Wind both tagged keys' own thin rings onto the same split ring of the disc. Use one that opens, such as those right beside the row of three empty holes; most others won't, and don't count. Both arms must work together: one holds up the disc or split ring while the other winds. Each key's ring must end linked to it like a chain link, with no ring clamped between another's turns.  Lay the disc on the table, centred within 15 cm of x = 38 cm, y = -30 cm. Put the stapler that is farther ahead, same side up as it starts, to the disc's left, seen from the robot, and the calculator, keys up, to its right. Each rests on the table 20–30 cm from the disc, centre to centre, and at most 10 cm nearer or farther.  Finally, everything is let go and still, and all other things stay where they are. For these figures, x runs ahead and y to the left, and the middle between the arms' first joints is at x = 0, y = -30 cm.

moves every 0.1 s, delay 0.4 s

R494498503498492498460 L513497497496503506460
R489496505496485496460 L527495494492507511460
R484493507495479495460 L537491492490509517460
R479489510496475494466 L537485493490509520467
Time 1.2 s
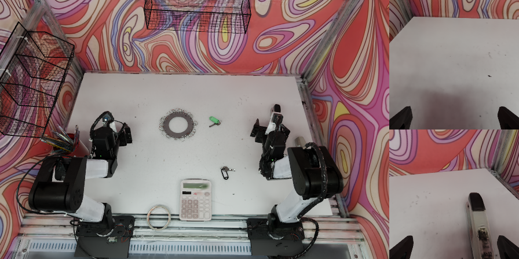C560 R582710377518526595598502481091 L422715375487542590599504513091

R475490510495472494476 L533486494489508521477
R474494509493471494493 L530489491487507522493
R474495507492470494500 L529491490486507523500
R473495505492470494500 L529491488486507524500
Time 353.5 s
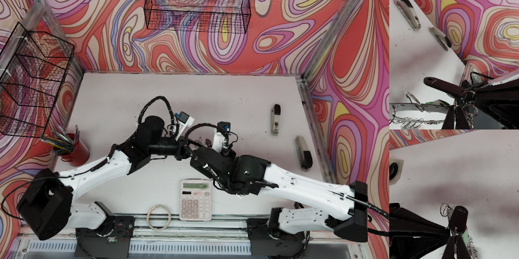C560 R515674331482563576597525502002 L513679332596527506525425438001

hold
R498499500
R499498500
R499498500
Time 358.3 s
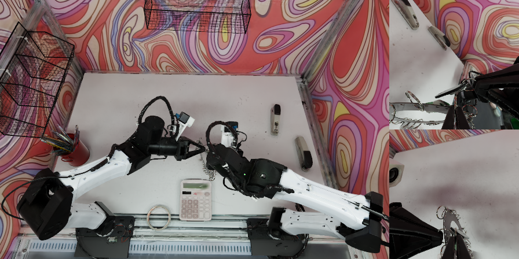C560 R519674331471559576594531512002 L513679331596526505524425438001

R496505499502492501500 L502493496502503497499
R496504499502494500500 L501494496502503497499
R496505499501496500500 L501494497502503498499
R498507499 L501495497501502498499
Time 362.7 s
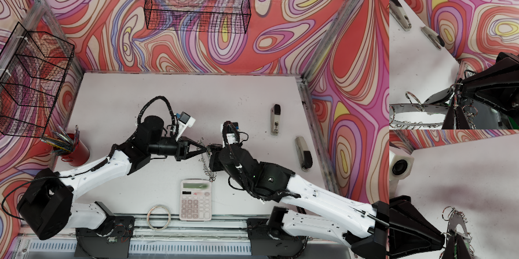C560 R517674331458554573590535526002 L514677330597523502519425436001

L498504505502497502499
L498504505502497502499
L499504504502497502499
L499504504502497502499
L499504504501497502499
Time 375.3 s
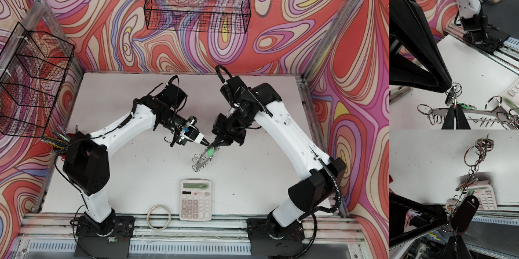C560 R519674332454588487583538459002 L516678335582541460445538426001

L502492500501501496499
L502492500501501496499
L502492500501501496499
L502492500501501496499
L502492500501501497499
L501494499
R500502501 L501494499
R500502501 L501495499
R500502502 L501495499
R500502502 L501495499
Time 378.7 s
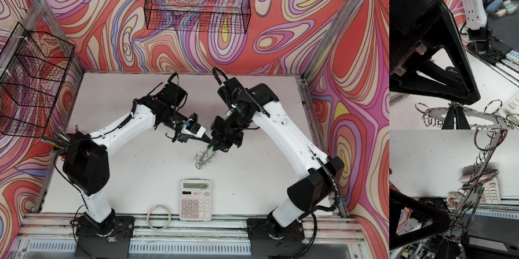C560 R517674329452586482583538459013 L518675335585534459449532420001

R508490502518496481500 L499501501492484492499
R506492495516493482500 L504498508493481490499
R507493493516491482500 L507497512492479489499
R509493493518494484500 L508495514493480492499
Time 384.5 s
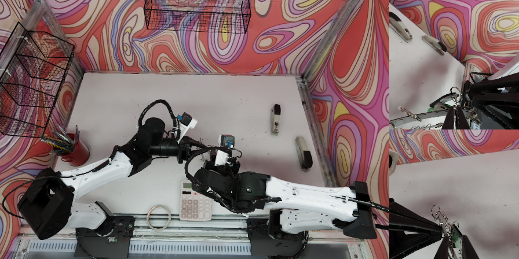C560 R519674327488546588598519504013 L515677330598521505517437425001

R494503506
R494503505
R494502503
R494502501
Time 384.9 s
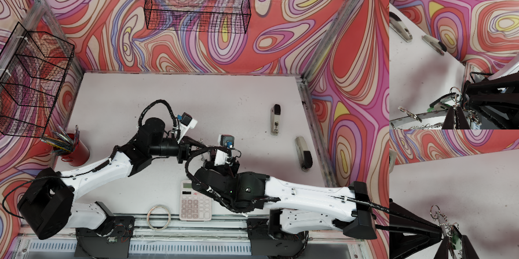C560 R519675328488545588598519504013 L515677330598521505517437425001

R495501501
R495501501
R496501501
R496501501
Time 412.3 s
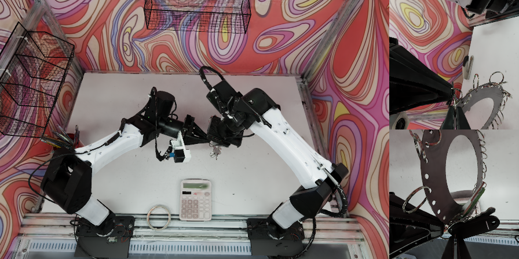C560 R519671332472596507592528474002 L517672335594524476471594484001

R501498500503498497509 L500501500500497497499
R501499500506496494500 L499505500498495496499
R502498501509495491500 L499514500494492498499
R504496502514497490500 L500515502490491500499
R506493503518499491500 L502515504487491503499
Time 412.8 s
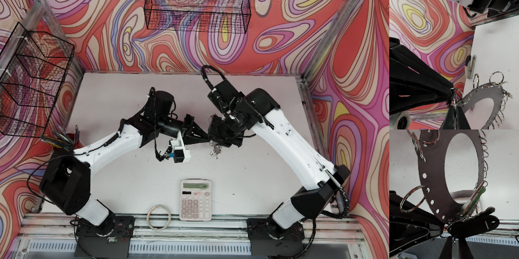C560 R519670332471595508592530475010 L517670335595522477474596488001

R508492504521501492500 L503516507483490505499
R509493505521502493500 L503519508480488507499
R508497506516503493500 L502524510480488508499
R508499506516504493500 L502527512478487509499
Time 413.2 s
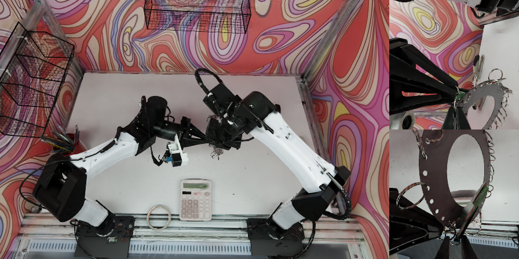C560 R518668329475596515594528482012 L516668333597514479483598488001

R509499506517504493500 L503530513477486510499
R509499505517504493500 L503531513476486511499
R509498506513504494500 L503529514481486510499
R509499508508504495500 L502530516484487510499
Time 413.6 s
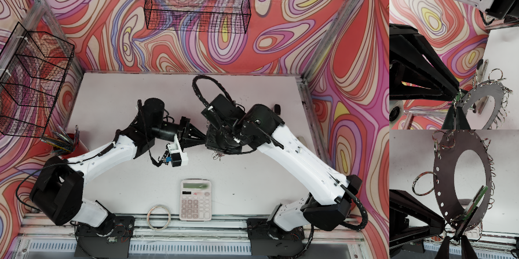C560 R518665328476593529595529487012 L516665331597511479485597480001

R509502508505504495500 L502533516486488510499
R509504507503503495500 L502534515487489511499
R508504506503503495500 L502534515488489510499
R508504506502503495500 L502533514489489510499
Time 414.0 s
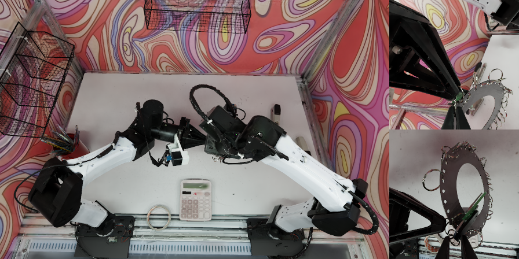C560 R518664327478588541595528490011 L516664331598509480485594470001

R508503506502503495500 L502533514490490510499
R507501505502502495500 L502530513491491509499
R507499504502502497500 L501528512492492509499
R506498502 L500526510492494508499
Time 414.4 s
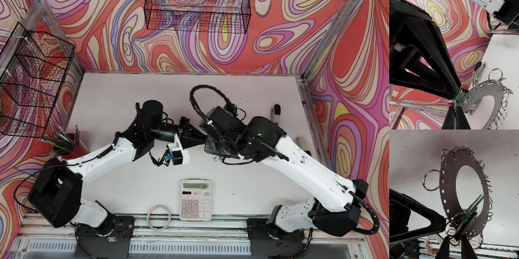C560 R518664327479588542595528490011 L516664331598509482485593467001

R505497501 L499524509492495507499
R503496501 L499523507492497507499
R502495501 L499521505493498506499
R502494501 L498517503494498505499
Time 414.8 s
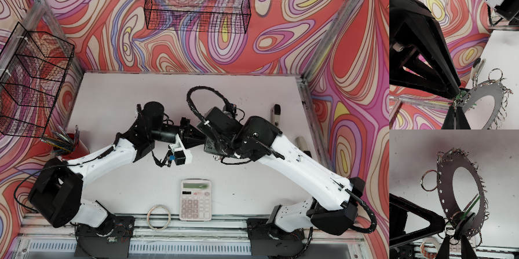C560 R519666328483589543596524489011 L517666332598511487485592465001

R502494502 L498510501497499503499
R501494501 L498504499
R501495501 L499502499
R500495500
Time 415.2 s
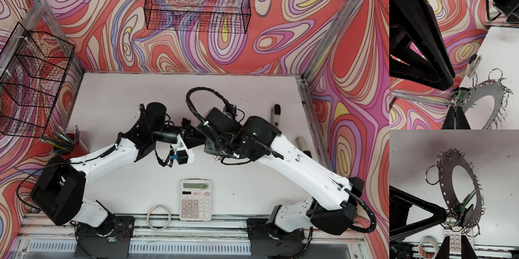C560 R520666328484589542597523489011 L517670334598515488482590460001

R500495500
R500495500
R500496501
R499497501 L500498499
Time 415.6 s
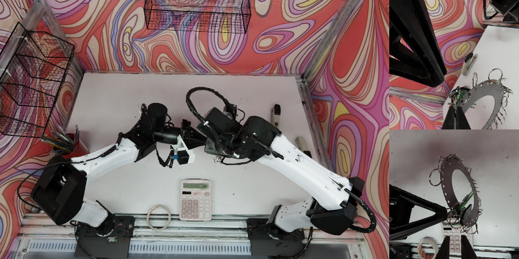C560 R520666328484589543597522488011 L517672334598517489480588458001

R498498500 L500498499
L500498499
L500498499
L500498499
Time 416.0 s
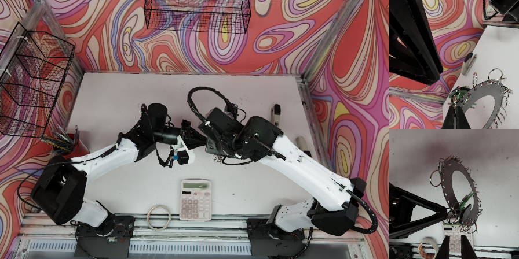C560 R520665328484588544597523488011 L517672334598517489480588458001

hold
R513499508500500499500 L500499501495498500499
R526498515501501497500 L500500503491496500499
R536497520501501496500 L500501505486495500499
R539499518501499495500 L500501507484493499499
R538504517500497494500 L501500509483492499499
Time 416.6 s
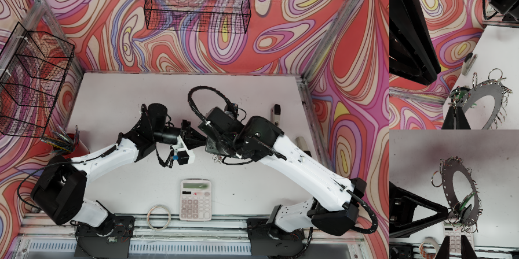C560 R520665329484588544596524488011 L517672334598517489480588458001

R535508515499495493500 L501501510483491500499
R533513517498495493500 L502501511482491500499
R530515519498494494500 L501502512481490500499
R526516519499494495500 L501504512481491500499
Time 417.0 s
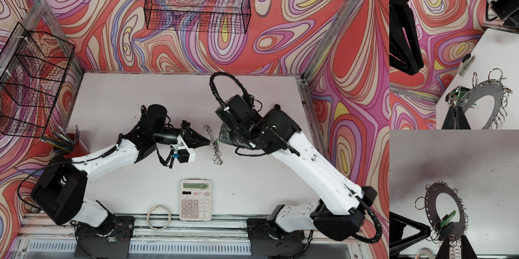C560 R532662336488586549596523483011 L517673334598517490480583448001

R523519520500494496540 L502506514481491500499
R521522522500494497540 L502507517481490500499
R519523522501494497540 L502508518481490500499
R517526524501494498522 L501509522481490500499
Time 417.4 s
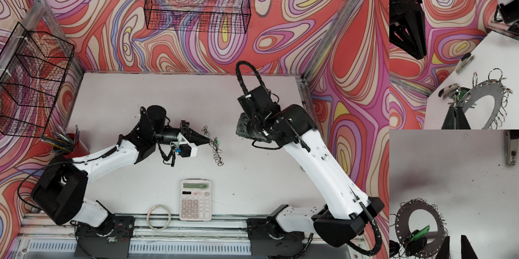C560 R546663342495587549597517480011 L517674336599516494484574434001

R515529525502494499512 L501510525482490500499
R516530526502494499500 L501510529482490500499
R515531527503494499500 L501507531483490499499
R514530528503494499500 L502502533484490498499
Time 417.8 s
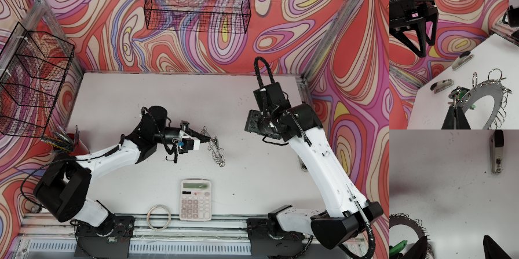C560 R557669348500588548597511479066 L517676338599517498488561422001

R514533529503495499500 L503498533485490498499
R515535530502495499500 L503498533485490498499
R515537531502495499500 L503499533485490498499
R516536531502495499500 L502502533485490498499
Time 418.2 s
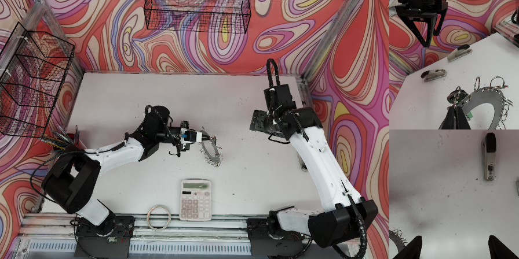C560 R565678354503588548597509479072 L518683344598520501492544411001

R516536531503495499500 L502504533484490498499
R516536530503496499500 L502504533484490498499
R516536530503496499500 L502502533485490498499
R517536530503496499500 L499503531486490499499
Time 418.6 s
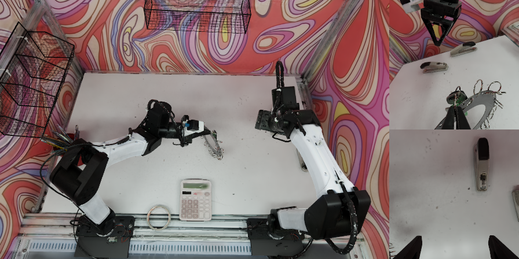C560 R573688361506587549597506478072 L519685351598522505498530404001

R517536530503496499500 L497505529487491500499
R518536529503496499500 L495508526487491501499
R517537528503496499500 L490512520489493504499
R518537528503496499500 L484515514491494506499
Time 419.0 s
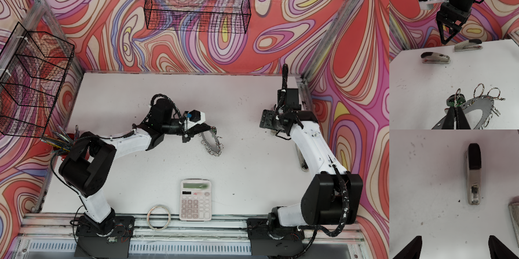C560 R581698368509586550597503477072 L519689358597524509505514401001

R518538527503496499500 L480518511492495507499
R510528519502496500500 L471520506494496509499
R502518511502495501500 L463521501496498511499
R495509506502495501500 L470516497497499510499
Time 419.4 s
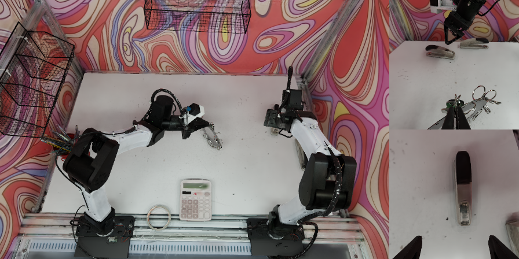C560 R590707376512585551597500476072 L518692363596526512511504401001

R494508503501496502500 L468517492496500511499
R494510501500496502500 L467518489497501512499
R494510499499497502500 L472514490497501510499
R495510499499497502500 L469520490497501511499
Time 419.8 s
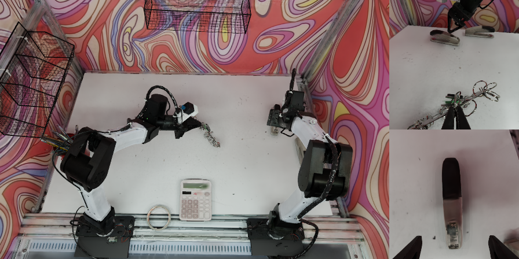C560 R595713381514584552597499476072 L510698366593535514515500401001

R496509499 L468524489497501513499
R498506499 L474519490497501511499
R499503500 L473524491497500513499
L473526491497500515499
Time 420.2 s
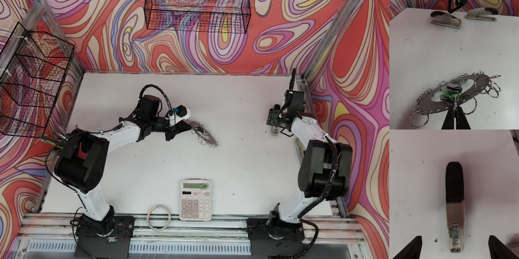C560 R594714382512584554598500478072 L501703365589544514515499401001

L477523492497500513499
L478526493496500513499
L481527493496500512499
L482529493496499512499
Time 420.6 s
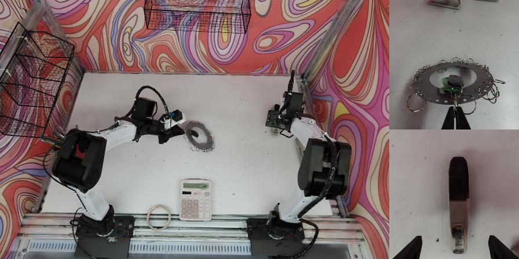C560 R593716382510584553598501480072 L494709363584553512514500401001

L485525494495499510499
L487526494494499509499
L488525495494499508499
L489524495494499507499
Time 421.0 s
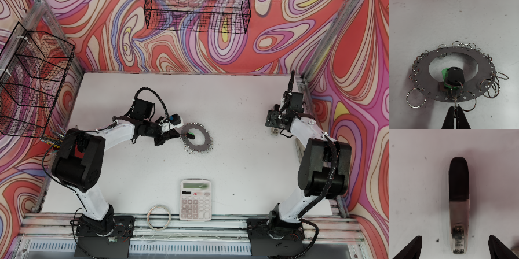C560 R593716382510584553598501480072 L489714363577562512514503401001

L490522495494499506499
L490521495495499506499
L491521495495499506499
L491521494494499506499
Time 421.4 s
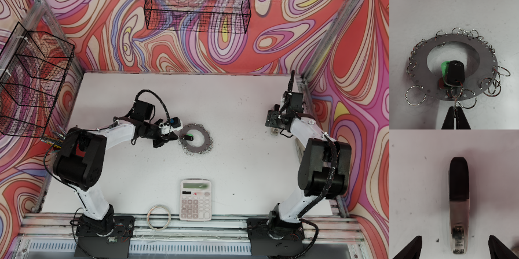C560 R593716382510584553598501480072 L487718362574566512514503401001

L491521494494498505499
L492518494494499504499
L493514495495499504499
L494512496496499503499
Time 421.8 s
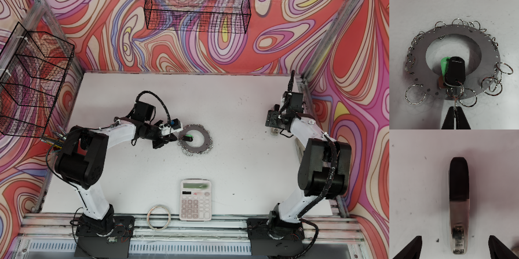C560 R593716382510584553598501480072 L486721362572569512513503401001

L494510496496499503499
L495510496496499503499
L495510496496499503499
L495509496496499502499
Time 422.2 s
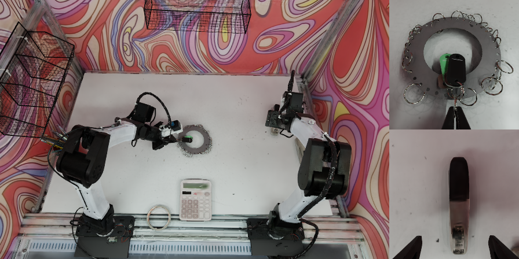C560 R593716382510584553598501480072 L485724362570570511514502401001

L496507496496499502499
L497504497497499501499
L498502498
hold
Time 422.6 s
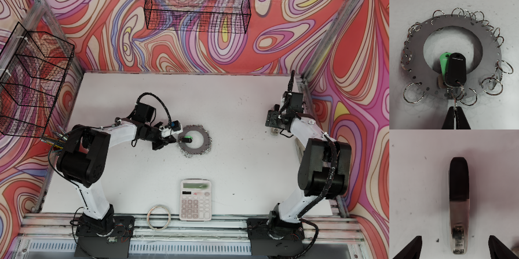C560 R593716382510584553598501480072 L485725362569571511514502401001

hold
hold
hold
hold
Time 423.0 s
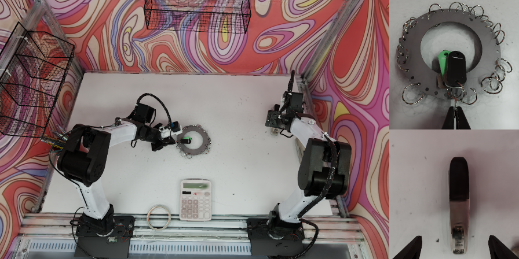C560 R593716382510584553598501480072 L484726361568572509515499401001

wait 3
R501507505 L501500500500500500515
R503515510 L501500500500500500515
R504521515 L501500500500500500511
R505519521
R507514525504500499500
R508511528506499499500
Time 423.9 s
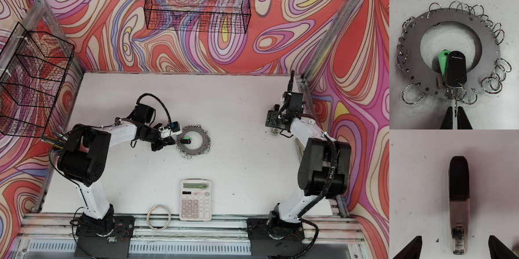C560 R593718382510585551598501480072 L484726361568572509515499401015

R508511528506499499500 L495494499
R507512527506499499500 L489487498
R504506521506499500500 L484478496500498500500
R500500500500500500500 L500500500500500500500
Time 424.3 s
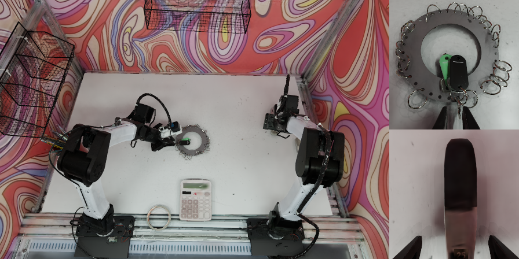C560 R594727384510587548598500479072 L484726361568572509515499401015

R500500500 L500500500500500500500
R500500497 L502503500
R500500497
R500500497 L502499499
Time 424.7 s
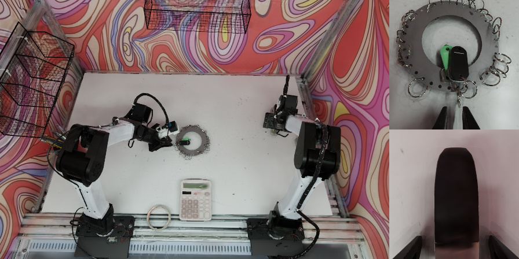C560 R596731389510586550598500479072 L480725361567574509518496402015

R500500497 L502499499
R500498500500500500500 L496490498500499500500
R501495503 L490480497500497500500
R501495505501499500500 L487467494500492501500
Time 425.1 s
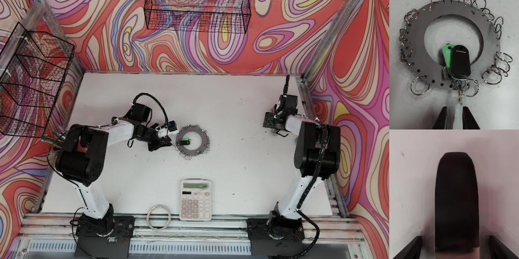C560 R596731389510586550598500479072 L480727361567574509518496402015

R502495508503499500500 L484453494501488501500
R502495509503499500500 L486459495501488501500
R503495509503499499500 L484462494499485501500
R502495509503499500500 L482467491496482502500
R502497508503500500500 L481470490496482503500
R502497507503500500460 L476466489497480503500
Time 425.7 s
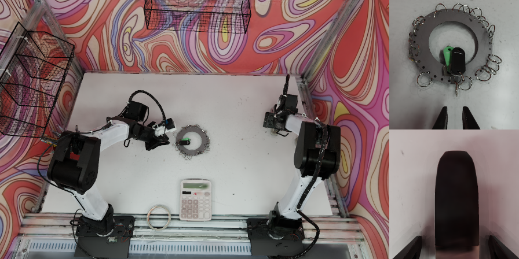C560 R596731389510587549598500479072 L478718360566574513523497403015

R501498507503500500460 L471467487497479503500
R501497507503500500460 L472475488496481502500
R501497506503500500467 L467479485496480502500
R501497506503500500468 L463482483496479503500
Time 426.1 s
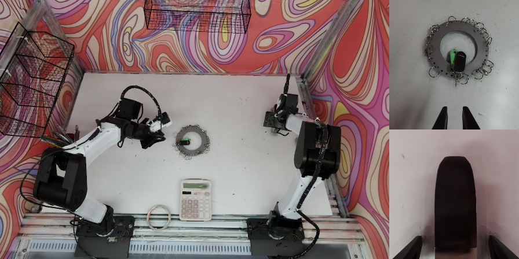C560 R596731389510586550598500480053 L474706358563574523538497407015

R501497505503500500468 L464485483496481503500
R501497505502500500468 L463482483498481503500
R500497505 L461483482497480503500
R500497504 L463486482497481503500
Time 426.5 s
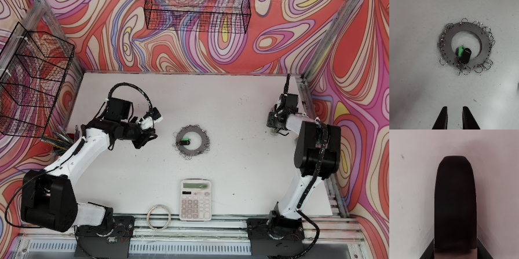C560 R597731390510586550598500480034 L466699355557575532552496415015

R500497502 L462485481497481503500
R500498501 L462484480497481502500
R500498501 L464485481497482502500
R500498501 L463482481498482502500
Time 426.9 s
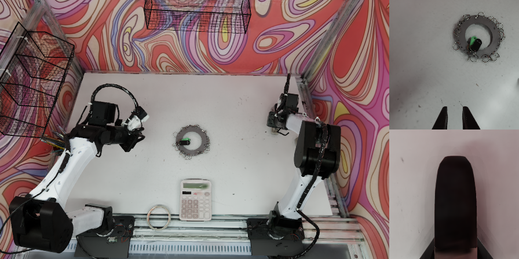C560 R597731390510586550598500479034 L455693351549577541567497426015

R500498501 L463478481499482503500
R500498501 L465476484500483503500
R500498501 L464474483501482503500
R500498501 L465476483501483503500
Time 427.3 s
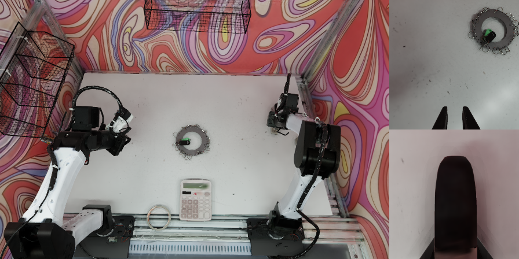C560 R597731391510586551598500480034 L443689346539580546581495441015

R500498501 L467478483500484503500
R500498501 L478483487500489503500
R500498501 L482484489501491503500
R500498501 L484486489501492503500
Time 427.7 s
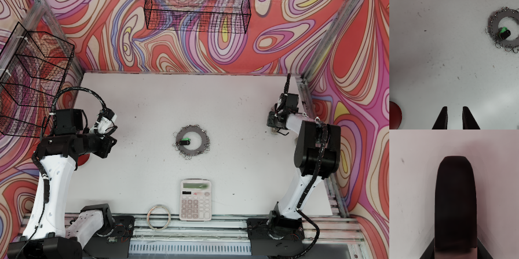C560 R597731391510586551598500480034 L431684342528581552590496457015

R500498501 L482484490502492503500
R500498501 L484483492503493503500
R500498501 L487484493503494503500
R500498501 L489486494503496503500
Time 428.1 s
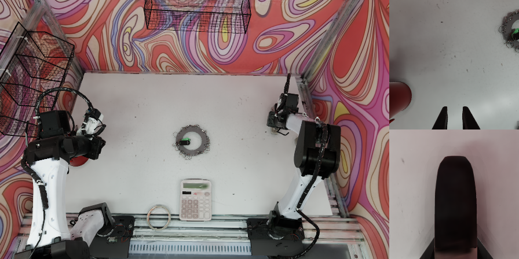C560 R597731391510586551598500480034 L425681339522582552594496467015

L490486494503497504500
L490486494503497504500
L491485495503497504500
L492486496503497504500
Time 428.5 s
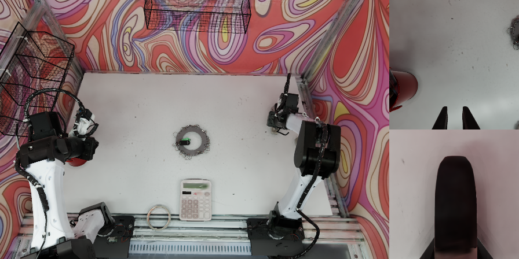C560 R597730391510586551598500480034 L420679337518583553597496474015

L494488497503498504500
L496490497503499503500
L496490498503499503500
L496490498503499503500
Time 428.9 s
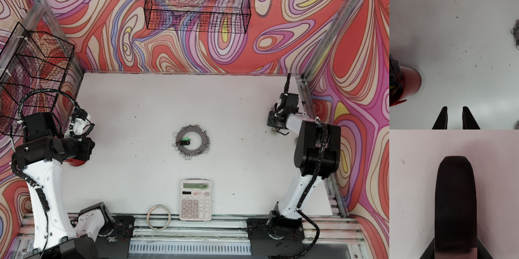C560 R597730391510585551598500480034 L418678336515583554598496478015

L497490499504500503500
L497491499503500503500
L498494499502500503500
L499497500
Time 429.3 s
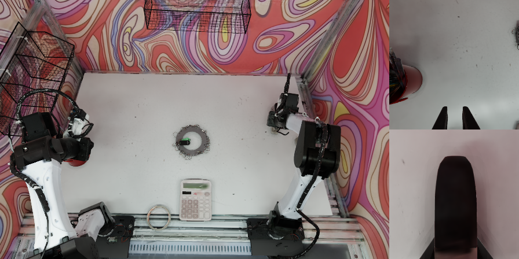C560 R597730391510585551598500480034 L418677335515583554598496479015

hold
hold
hold
hold
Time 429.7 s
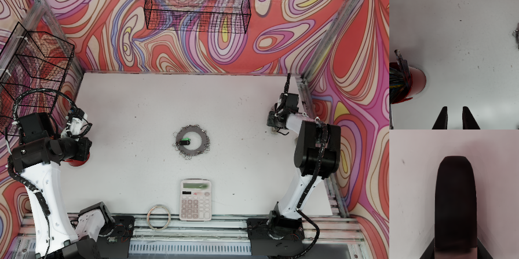C560 R597730391510585551598500480034 L417675335513582556598499479015

R500484500
R500468500
R497456499501499500490
R495448497
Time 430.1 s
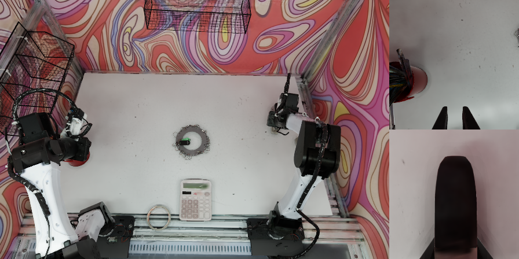C560 R597730391510585551598500480034 L416675335512582556598500480015

R483453492500496500490
R472463487498494500490
R459479482496492500490
R453489480495490500490
